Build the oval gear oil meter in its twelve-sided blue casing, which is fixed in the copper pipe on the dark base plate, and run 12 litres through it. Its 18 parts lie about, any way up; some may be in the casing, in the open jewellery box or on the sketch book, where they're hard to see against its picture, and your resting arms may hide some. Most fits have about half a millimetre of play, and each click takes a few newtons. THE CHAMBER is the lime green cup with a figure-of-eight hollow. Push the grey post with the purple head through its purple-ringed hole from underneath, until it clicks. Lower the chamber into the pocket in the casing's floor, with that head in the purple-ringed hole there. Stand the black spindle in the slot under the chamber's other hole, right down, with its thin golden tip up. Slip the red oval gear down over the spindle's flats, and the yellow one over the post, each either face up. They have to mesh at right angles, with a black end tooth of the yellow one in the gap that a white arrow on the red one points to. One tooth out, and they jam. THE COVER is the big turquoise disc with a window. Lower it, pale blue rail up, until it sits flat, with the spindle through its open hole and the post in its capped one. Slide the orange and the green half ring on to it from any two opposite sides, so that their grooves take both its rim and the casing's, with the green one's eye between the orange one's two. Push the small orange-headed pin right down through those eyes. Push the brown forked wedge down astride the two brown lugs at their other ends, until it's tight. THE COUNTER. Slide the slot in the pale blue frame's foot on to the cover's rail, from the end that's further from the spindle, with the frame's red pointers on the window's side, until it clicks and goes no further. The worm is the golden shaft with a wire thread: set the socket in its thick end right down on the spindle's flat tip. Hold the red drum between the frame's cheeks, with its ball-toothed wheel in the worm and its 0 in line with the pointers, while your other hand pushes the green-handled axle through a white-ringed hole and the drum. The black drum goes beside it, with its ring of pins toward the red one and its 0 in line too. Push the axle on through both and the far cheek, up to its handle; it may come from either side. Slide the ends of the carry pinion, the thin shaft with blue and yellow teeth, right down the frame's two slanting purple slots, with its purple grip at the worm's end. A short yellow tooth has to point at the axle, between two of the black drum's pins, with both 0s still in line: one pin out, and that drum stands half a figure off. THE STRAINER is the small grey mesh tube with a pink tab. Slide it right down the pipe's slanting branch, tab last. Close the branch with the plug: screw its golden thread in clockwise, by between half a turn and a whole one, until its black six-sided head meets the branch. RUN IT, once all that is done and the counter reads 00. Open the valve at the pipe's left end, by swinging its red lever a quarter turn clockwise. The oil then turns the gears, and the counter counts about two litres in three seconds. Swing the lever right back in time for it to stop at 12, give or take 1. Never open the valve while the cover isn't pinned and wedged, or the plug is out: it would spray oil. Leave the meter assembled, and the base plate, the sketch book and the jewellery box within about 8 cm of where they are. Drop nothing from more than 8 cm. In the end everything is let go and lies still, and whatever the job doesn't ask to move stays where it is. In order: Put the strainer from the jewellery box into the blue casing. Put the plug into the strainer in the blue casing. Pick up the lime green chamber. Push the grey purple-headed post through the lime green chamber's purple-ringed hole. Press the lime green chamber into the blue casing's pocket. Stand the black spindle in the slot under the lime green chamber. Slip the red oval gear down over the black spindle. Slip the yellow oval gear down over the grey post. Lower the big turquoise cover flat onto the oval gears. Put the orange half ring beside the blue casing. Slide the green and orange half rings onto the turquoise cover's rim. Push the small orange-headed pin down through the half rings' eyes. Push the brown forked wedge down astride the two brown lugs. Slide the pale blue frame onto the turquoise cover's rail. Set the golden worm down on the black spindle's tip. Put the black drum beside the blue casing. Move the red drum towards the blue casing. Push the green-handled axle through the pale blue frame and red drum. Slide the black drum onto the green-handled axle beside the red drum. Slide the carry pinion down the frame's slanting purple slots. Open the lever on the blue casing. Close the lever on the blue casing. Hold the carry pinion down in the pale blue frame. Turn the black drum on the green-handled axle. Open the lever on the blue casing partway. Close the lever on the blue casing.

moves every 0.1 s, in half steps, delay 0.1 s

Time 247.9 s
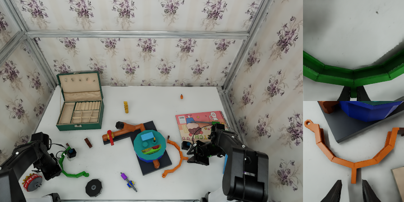C550 R545711336444583508514499599032 L391716321500600500564500423009

R489520506
R487518505
R488516507
R489514506
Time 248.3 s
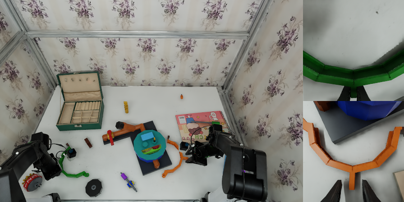C550 R543713337445583509514499599032 L391716321500600500564500423009

R491512505
R492512503
R494508502
R496504501
